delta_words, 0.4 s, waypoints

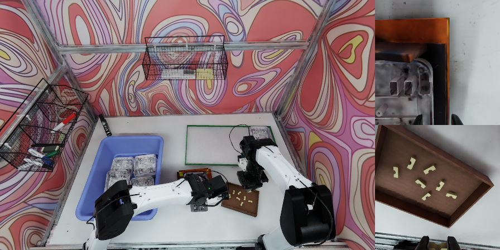R 232 766 325, 3 99 -16, 99 0 17, 16. L 25 815 309, 3 95 32, 5 32 -95, 26. Camera 873, -2 75 66, 100 3 0

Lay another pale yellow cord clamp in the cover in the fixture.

R right 0 close 4 L left 6 down 18 away 8 tipleft 2 close 26
